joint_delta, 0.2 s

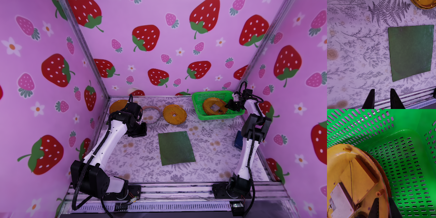R joints -19 144 127 -46 -27 2, 579 -443 63, 55 26 -79, -15 -90 -41, 13. L joints -16 80 75 -70 12 -19, 266 191 186, 19 -28 -94, 0 -96 29, 21. Camera -118 77 874, 64 -1 -77, -1 -100 0

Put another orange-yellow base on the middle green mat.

R501503504502500498499 L500500500500500500499
